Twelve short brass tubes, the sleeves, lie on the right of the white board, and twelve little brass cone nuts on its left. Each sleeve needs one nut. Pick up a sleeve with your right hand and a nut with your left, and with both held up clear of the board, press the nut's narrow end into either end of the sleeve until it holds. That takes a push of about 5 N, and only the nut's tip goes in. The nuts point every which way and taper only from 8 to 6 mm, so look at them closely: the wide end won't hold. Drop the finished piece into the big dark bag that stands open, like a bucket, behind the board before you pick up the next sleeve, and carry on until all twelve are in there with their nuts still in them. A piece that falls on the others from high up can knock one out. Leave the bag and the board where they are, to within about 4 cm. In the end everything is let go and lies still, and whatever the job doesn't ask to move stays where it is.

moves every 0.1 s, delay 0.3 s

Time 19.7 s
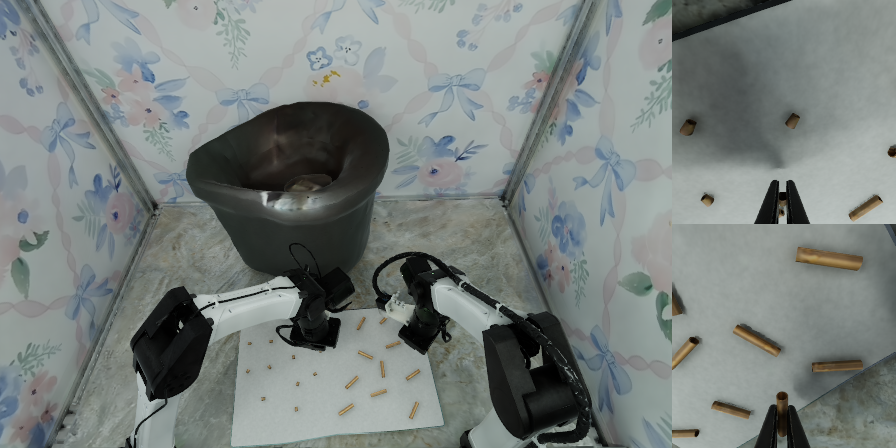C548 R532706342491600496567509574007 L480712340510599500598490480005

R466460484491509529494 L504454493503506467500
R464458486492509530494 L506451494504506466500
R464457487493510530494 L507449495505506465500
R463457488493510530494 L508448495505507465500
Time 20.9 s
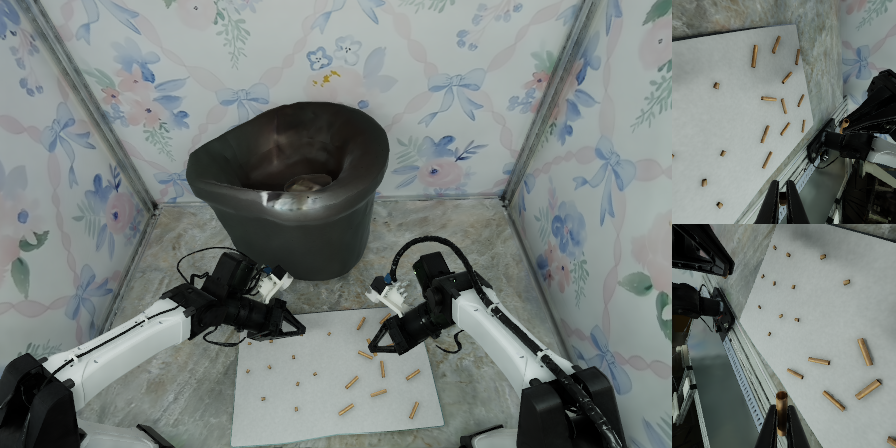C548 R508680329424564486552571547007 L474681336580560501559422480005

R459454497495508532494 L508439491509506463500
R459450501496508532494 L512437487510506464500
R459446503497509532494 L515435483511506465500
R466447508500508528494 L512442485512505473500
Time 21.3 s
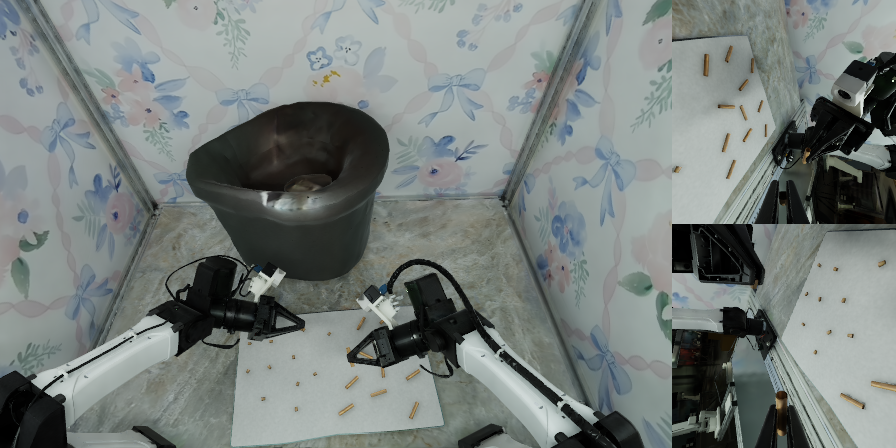C548 R498675322410542489536586535006 L475673335594535501534408482005

R475450512503508523494 L508450488512505480500
R483455514504507519494 L503461492511504487500
R489465512504506514494 L501472492509504491500
R491473508504504512494 L500479492508504494500
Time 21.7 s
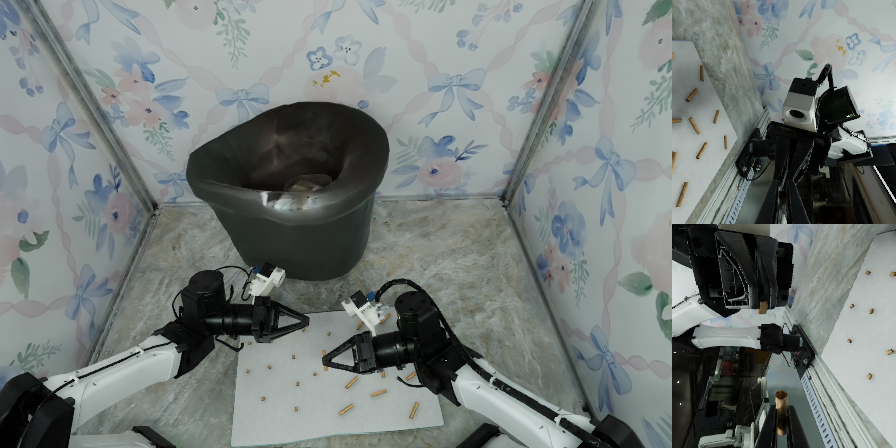C548 R487669320403521492518595524006 L479664333599511501511402481005

R492478506504503510494 L500482492508503495500
R492480506504503509494 L500485493507503496500
R493480505504503508494 L500488494505502497500
R496482504505503507494 L499493496503501498500
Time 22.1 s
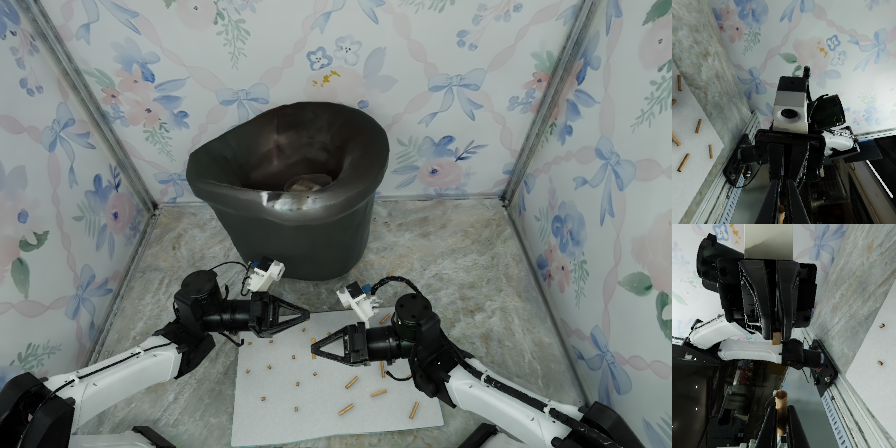C548 R483662322401510495508597523006 L479659333600504500504403477005

R498484504506502506494 L500497499
R499486504506502505494
R500488503505502505494
R500489503505502504494
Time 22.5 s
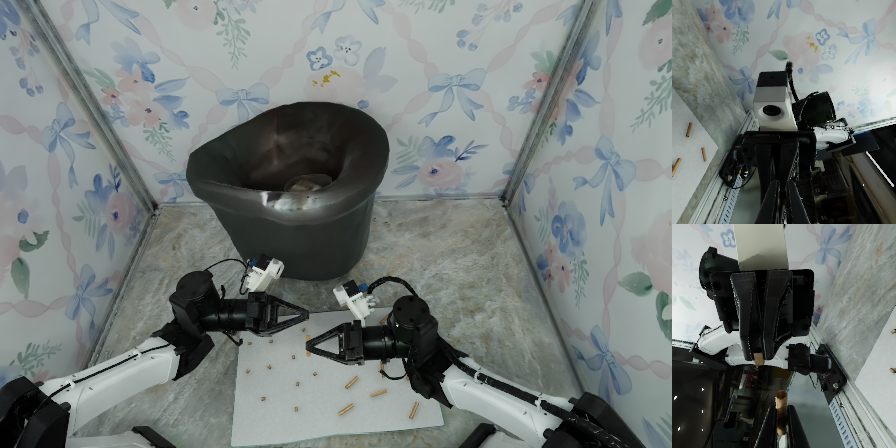C548 R481661322400506497505598522006 L479655331600501498500404472005

R500489502505501504494
R500491501505501503494
R500493501504500502494
R500495501
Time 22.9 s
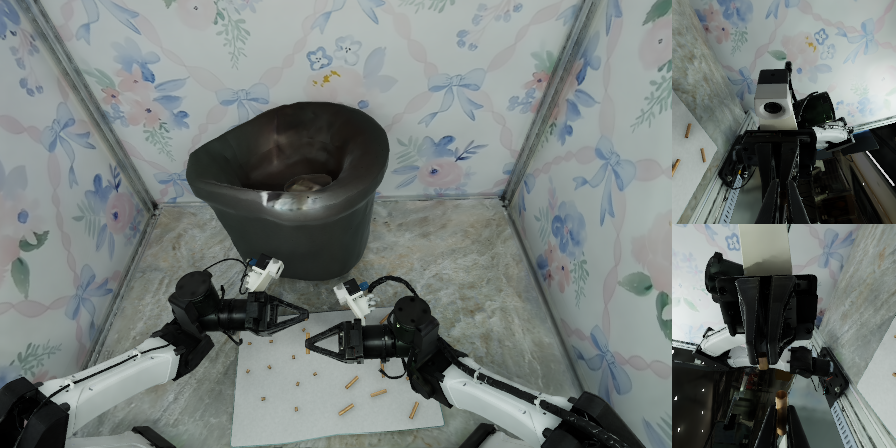C548 R481660323400504498504597523006 L479655331600500498500404472005

R500497500
R500498500
hold
hold
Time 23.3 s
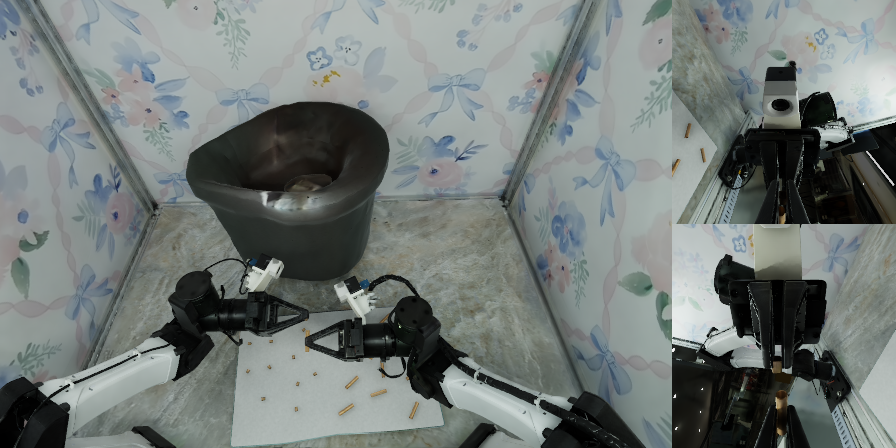C548 R481658323400503498502597525006 L479655331600500498500404472005

hold
hold
hold
hold
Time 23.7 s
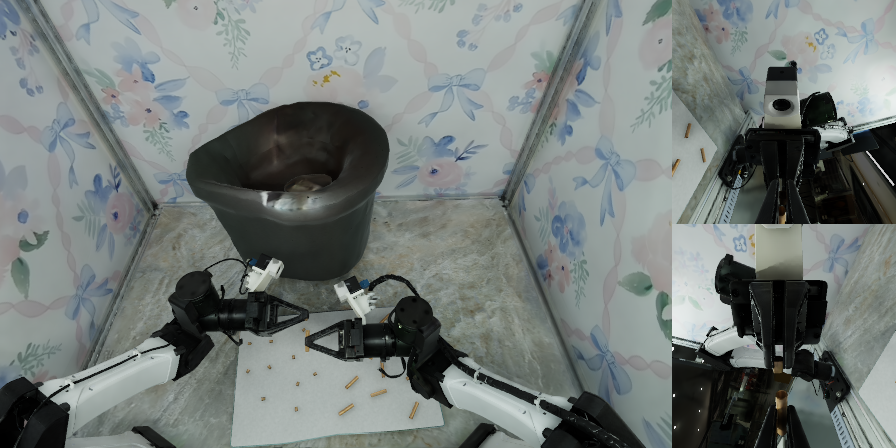C548 R481658323400503498502597526006 L479655331600500498500404472005

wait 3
R499498503
R497497505
R497498506
R497502505
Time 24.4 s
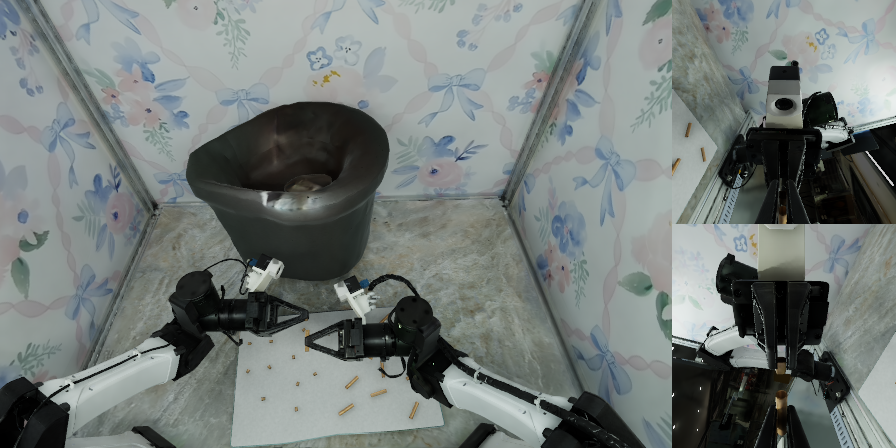C548 R481658323400502498502596527006 L479655331600501498500404472005

R499505504
R499505502
R500504502
R499504502
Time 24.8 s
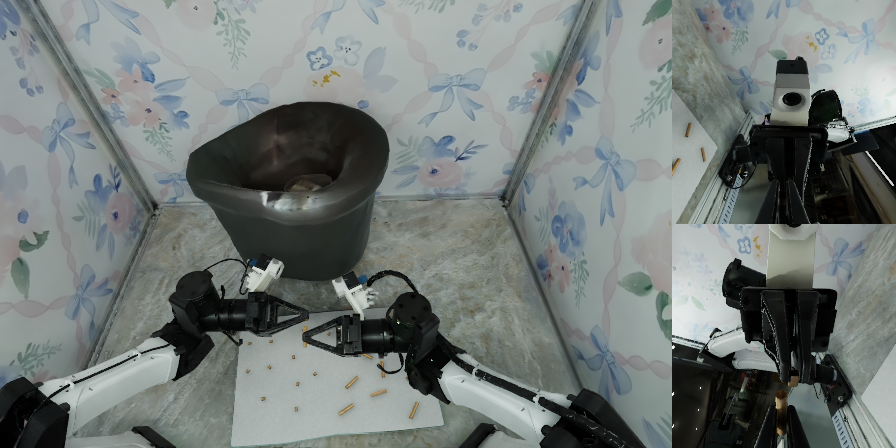C548 R480656324400502498501596528006 L479655331600501498500404472005

R500504502
R499504502
R500502501
hold
hold
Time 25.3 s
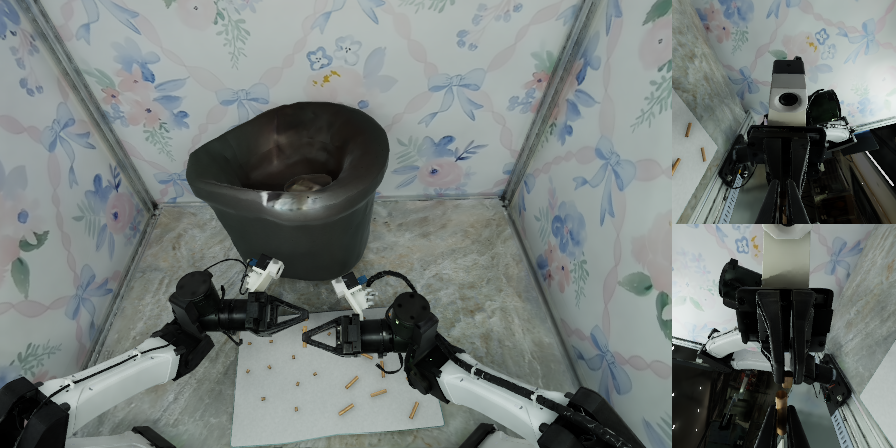C548 R480657325400502498502596527006 L479655331600501498500404472005

hold
R501499503
R502499506
R502499506
R501500504
hold
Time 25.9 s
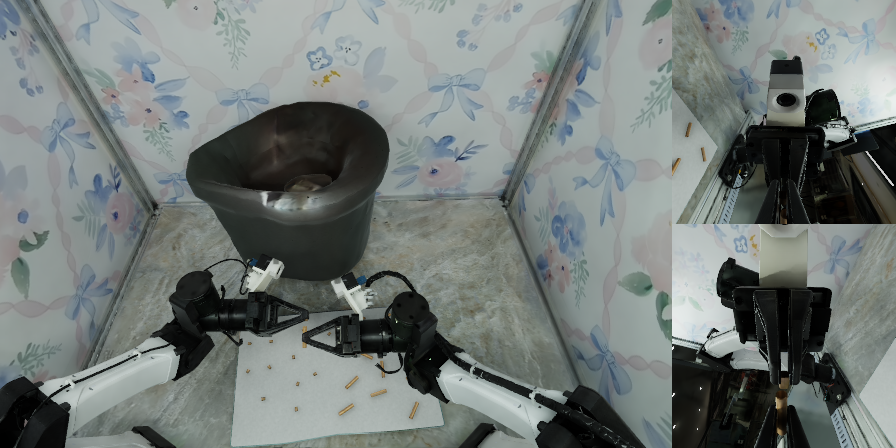C548 R480657325400502498502596527006 L479655331600501498500404472005

hold
hold
hold
hold
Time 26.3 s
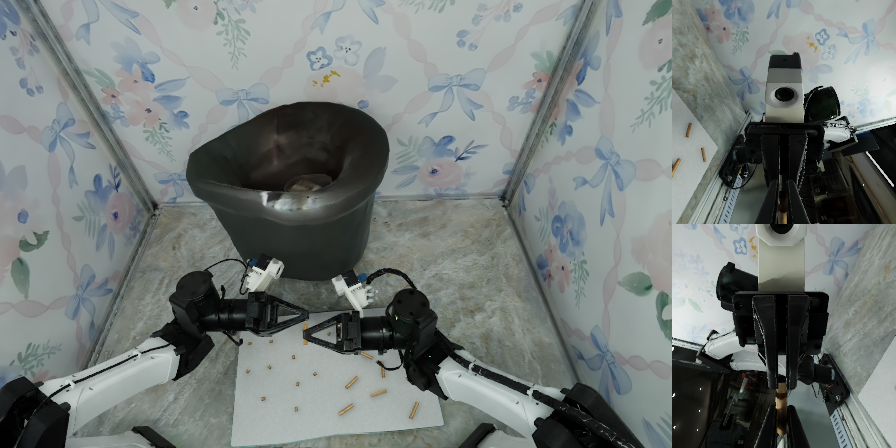C548 R480657326400503498502596526006 L479656331600501498500404472005

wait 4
R502493513502507502494 L500504487498507501500
R505487526504514504494 L501509474496513502500
R508481536506519505494 L500512463494519503500
R511474546508525507494 L499515452493525504500
R511474544508524507494 L498513455493524503500
R511474543508524507494 L498513455493524503500
R511474543508524507494 L498512455493524503500
R508479534506519506494 L499510465495518502500
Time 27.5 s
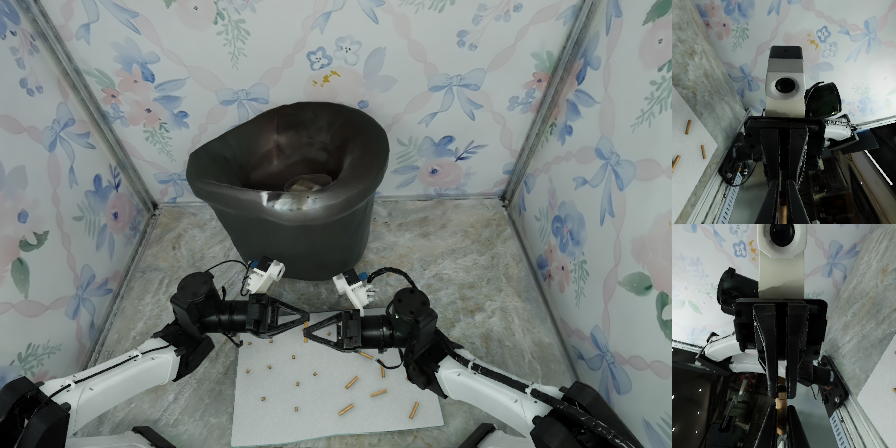C548 R480657327400503499502596526006 L480656330600501497500404473005

R506483527505514504494 L499508472496514502500
R504486522504511504494 L500506477497511501500
R503488517503509503494 L500505482498508501500
R502490513503507503494 L499503486499506501500
R502490510502505502494 L500501489499505500500
R501491508502504502494 L500500491500504500500
R501493505502503502494 L499499494500503500500
R500494503501501502494 L499498496501501500500
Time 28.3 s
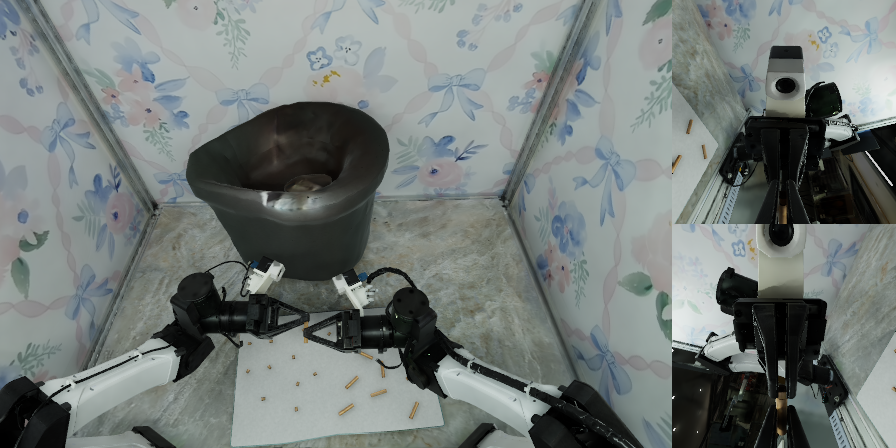C548 R480658327400503499502597526007 L479657330600501497501404473005

R500495500501500501494 L499497499501500499500
R500496498500499501494 L499496501502499499500
R500496498 L499497500
R500496499 L499497500
R500496499 L499497500
R500496499 L499497500
R500496500 L499497499
R500496500 L499497499
R500496500 L499497499
R500497500 L499497499
R500497500 L500498500
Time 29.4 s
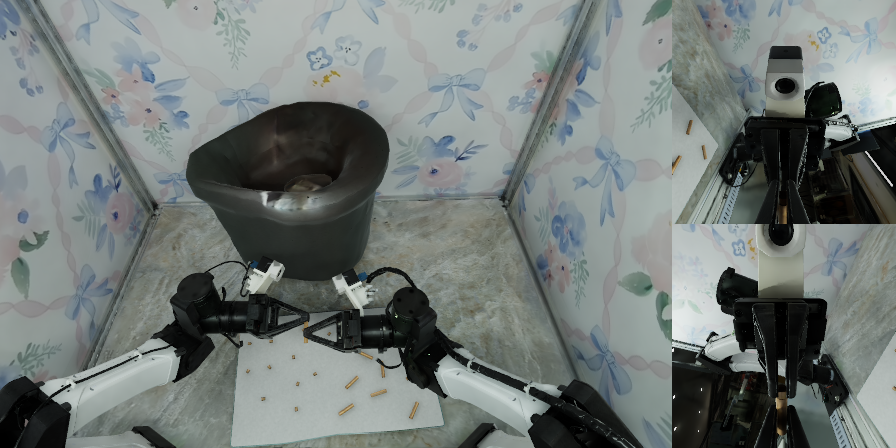C548 R480658327400503498502597525007 L479657330600501498501404473005

R500498499
hold
hold
hold
